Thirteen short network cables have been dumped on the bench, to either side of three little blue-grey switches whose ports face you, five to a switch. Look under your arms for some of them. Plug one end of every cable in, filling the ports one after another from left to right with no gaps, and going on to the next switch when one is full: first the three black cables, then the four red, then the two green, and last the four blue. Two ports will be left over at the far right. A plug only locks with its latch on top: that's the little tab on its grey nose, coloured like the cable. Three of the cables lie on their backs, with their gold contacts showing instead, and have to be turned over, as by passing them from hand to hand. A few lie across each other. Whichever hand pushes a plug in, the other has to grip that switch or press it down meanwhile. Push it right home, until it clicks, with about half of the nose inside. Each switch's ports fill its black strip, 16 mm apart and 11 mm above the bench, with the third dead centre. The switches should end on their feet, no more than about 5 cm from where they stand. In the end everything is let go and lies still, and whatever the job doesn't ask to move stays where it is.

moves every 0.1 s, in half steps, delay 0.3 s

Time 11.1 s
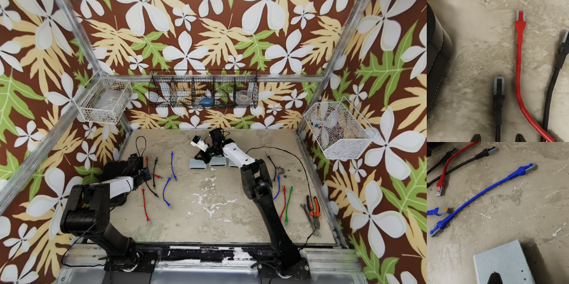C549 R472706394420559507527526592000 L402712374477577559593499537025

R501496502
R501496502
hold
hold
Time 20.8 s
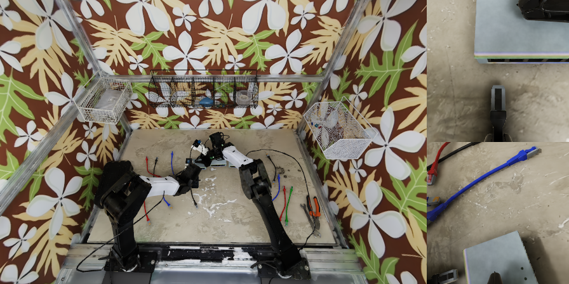C549 R472713393420560506526527593000 L467719370501578563600500498005

L508488516
L508486516
L509486515
L509486515
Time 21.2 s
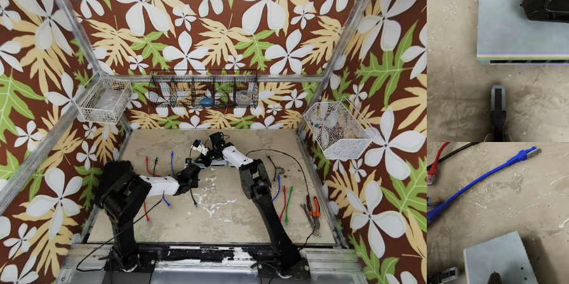C549 R472713393420560506526527593000 L466719371501578562600500498005

L510486517
L509488515
L507490512
L504492507
L504494507
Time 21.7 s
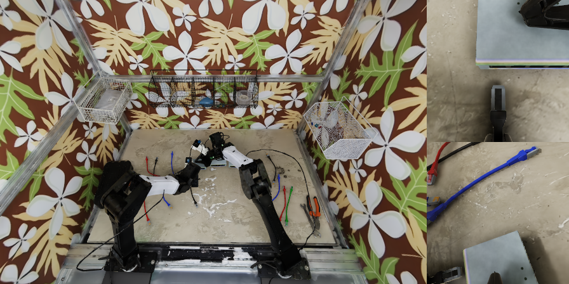C549 R472713393420560506526527593000 L466719372502578563600500498005

L504494507
L503496505
hold
hold
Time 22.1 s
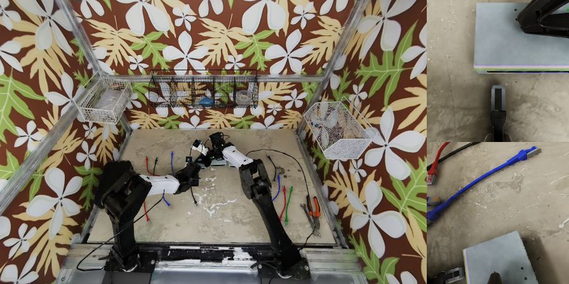C549 R472713393420560506527527593000 L467718373502577563600499498005

hold
L498498501
L499498503
L498498504
hold
L498500501
L498502501
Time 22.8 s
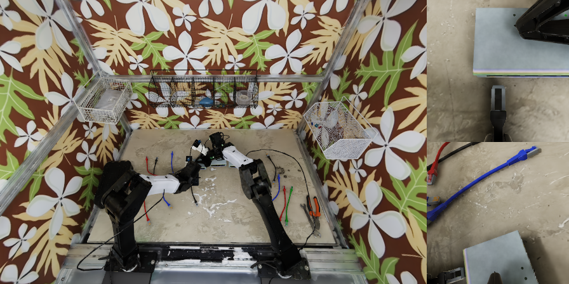C549 R472713393420560506527527593000 L467718373502577564600499498005

L499502503
hold
L499500503
L499498503
L499498503
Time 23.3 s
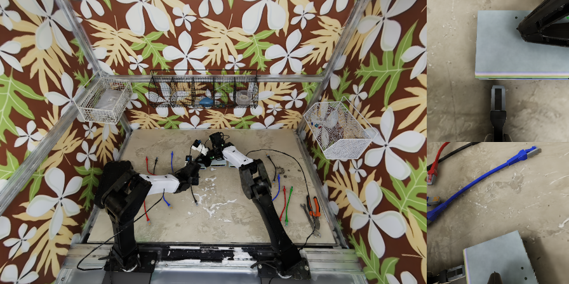C549 R472713393420560506527527593000 L467718374502577564600499498005

L500498504
hold
hold
hold
hold
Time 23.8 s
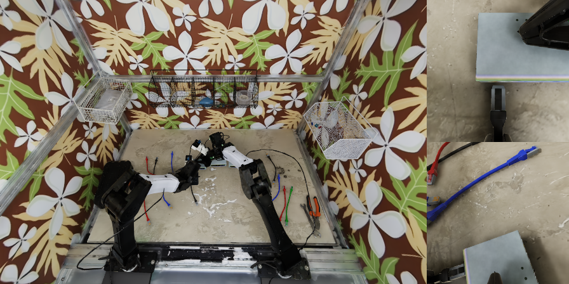C549 R472713393420560506527527593000 L467718375502577564600499498005

hold
R500510500
R498520501 L498502501
R502530499497500499500
R504536500495502496500
R508540498494502494500 L499500503
R509548495492502491500
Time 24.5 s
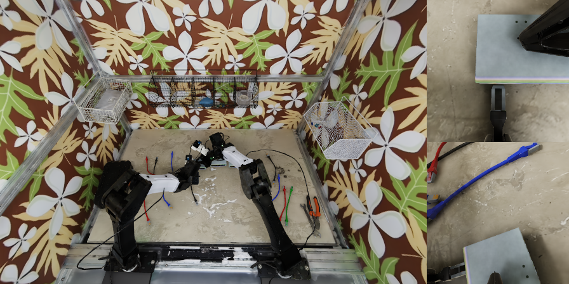C549 R472714393420560505527527592000 L467718375502577564600499498005

R509546495490502492500
R507544496491502493500 L500500504
R507544496491502493500
R506544494491502493500
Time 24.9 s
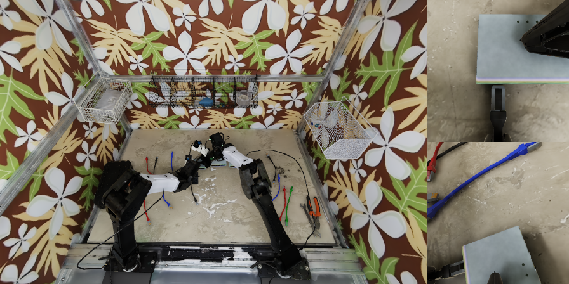C549 R472714393421561505527527592000 L466718375502577564600499498005

R506546494491502493500
R508548493491502493500 L499498503
R511560491489502490500 L499500505
R514572489486504488500 L498498508
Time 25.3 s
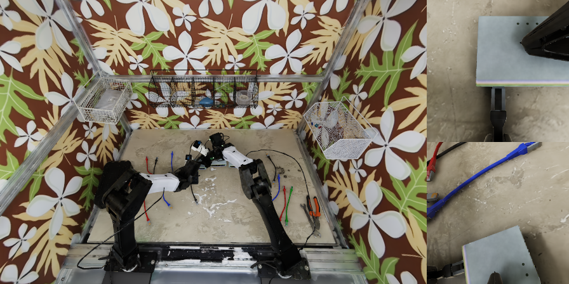C549 R472714393421561505527527592000 L466718375502577564600499498005

R514570489486504488500 L498500508
R514570489486504488500 L498500508
R514570489486504488500 L496500509
R513570487486504488500 L495498510
R513570487486504488500 L498490515504496500495
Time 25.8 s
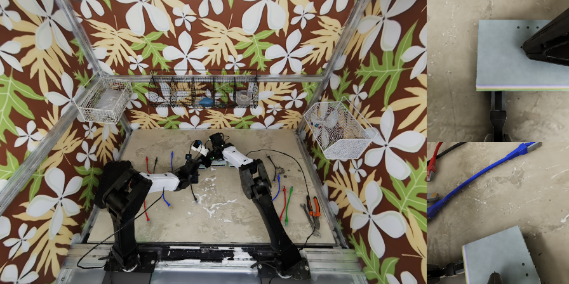C549 R472714393421561505527527592000 L466718376502577564600499497005

R513568487486504488500 L498484520508496498495
R513566487486504488500 L498480524511494498495
R513566487487504487500 L500474528514494496495
R513566487487504487500 L499474526514494496495
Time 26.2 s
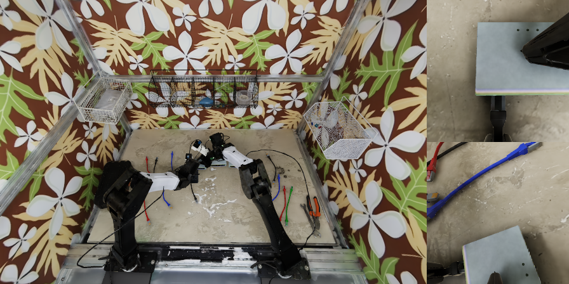C549 R472714393420560505527528592000 L466718377503577563600499497005

R513566487487504487500 L499474526512494497495
R514566489487504487500 L499476522512494497495
R514566489487504487500 L499476522512494497495
R511558491489504490500 L500480516511496498495
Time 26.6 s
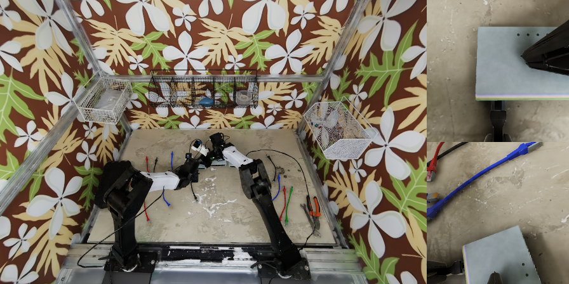C549 R472714393420560505527528592000 L466718378503577564600498497005

R509550492492502491500 L501484513509496499495
R508544493493502492500 L502486511506496499495
R506538494494502494500 L502490508504498500495
R504534495497502495500 L503492505
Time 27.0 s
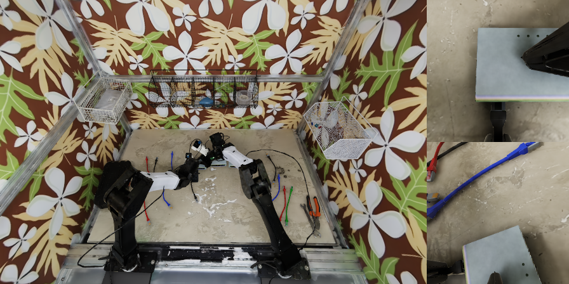C549 R472714393420560505527528592000 L466718378503577564600498497005

R502528496498500497500 L505494504503498501495
R502522499 L505498501501500502495
R502522499499500498500 L504498500
R502522499 L504498502
R502522499 L501498502
R502522499 L502498503
R500522500
R502522499 L504498502
R500522500
R502522499
R502520499
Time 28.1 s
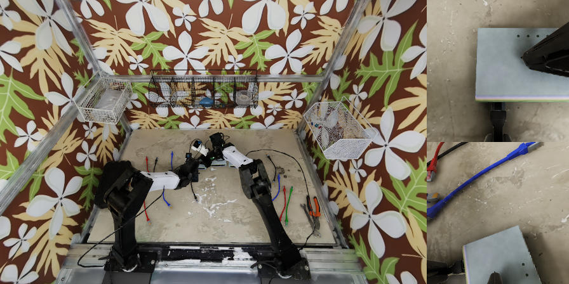C549 R472714393420560505527528592000 L466718378503577563600499497005

R503520501
R504520500
R503520501
R504520500
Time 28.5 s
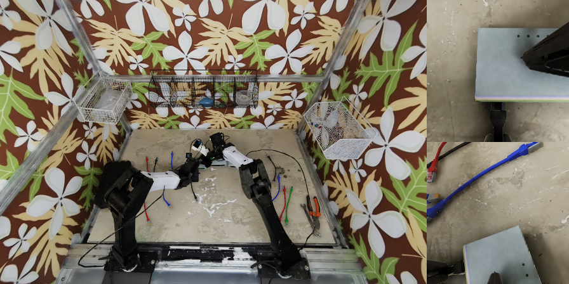C549 R472714393420560504526529592000 L466718378502577564600499498005

R504520500
R504520500 L502500499
R504520500 L502502496497500499495
R503516501 L502502496497500499514
R505510501501502497500 L501502497497500499507
R504488502505500501500 L501500497499500498505
R502466503510498505500 L496506489
R500444504514498508500 L492498484493500504500
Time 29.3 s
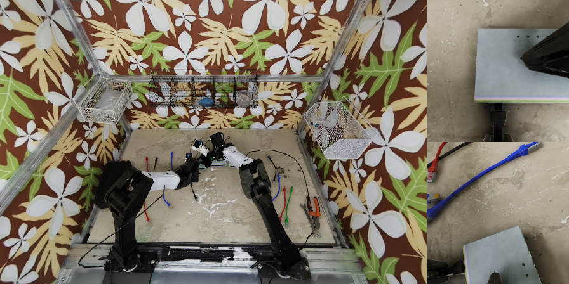C549 R472714393420559504526529592000 L467718379502577564600499498011

R499424505517498509500 L490486480493500504500
R499420505515498510500 L489460474493500504500
R497414507515498510500 L490436471493500504500
R497416507514498508500 L477430474497498502500
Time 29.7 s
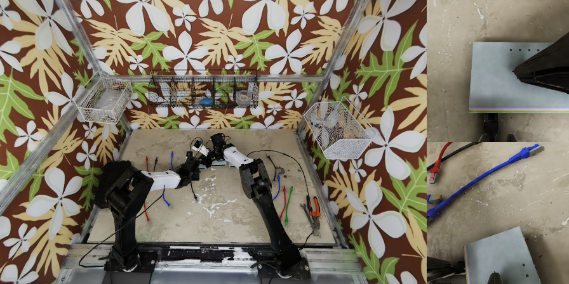C549 R472714393418557504524528593000 L468716380503575566600498498013

R496416505514498508500 L466442478497496499500
R496416505514498508500 L437474484494490501500
R496416505514498508500 L413498491490488503500
R496418505514498508500 L409512492489488504500
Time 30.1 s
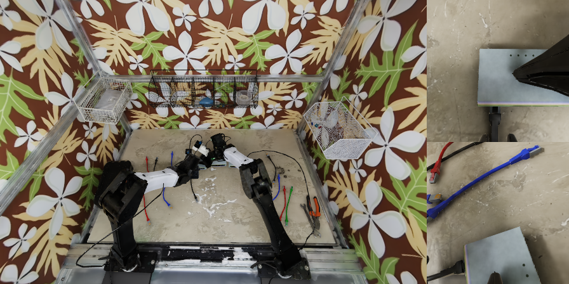C549 R472714393418557505524527593000 L467710379503576565600499498013

R496418505513498506500 L412512492489490504512
R496420505511498507500 L421506493490494503512
R494424506512498509500 L419502497491496501507
R493434509512498509500 L443500490493500500500
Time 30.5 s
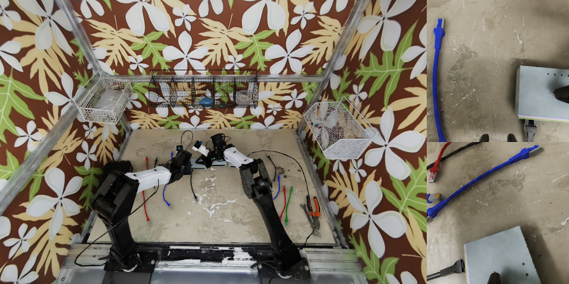C549 R473714393418557505524527593000 L457706382498575567600498506013

R497456507507498508500 L441500491495500499500
R499486503502498503500 L439500495495500499500
R501504502497500502500 L428500501495498499500
R501506502 L445498498
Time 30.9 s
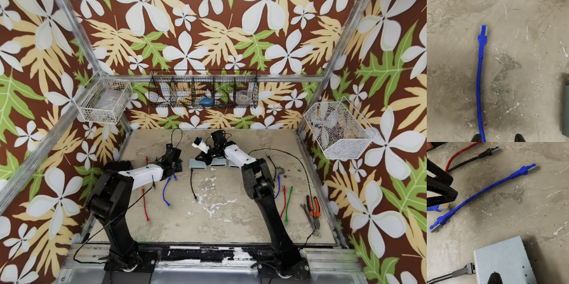C549 R473706393418556508525523594000 L442707386491576565599500514024

R504506502496500500500 L448498499496498498500
R507508503 L445498502496498498500
R508510502495500499500 L434498507498496497500
R506508506 L446498504
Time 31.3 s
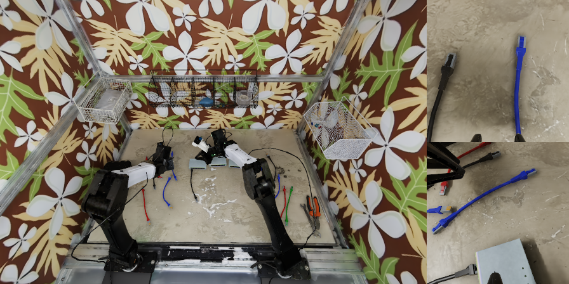C549 R473705393418556508525523594000 L431707388486576564598501520024

R506508506497500499500 L449498508498498497500
R504508507497502499500 L449498512496500498500
R506512506496502498500 L439500518495498496500
R504512507 L451506511495500496500
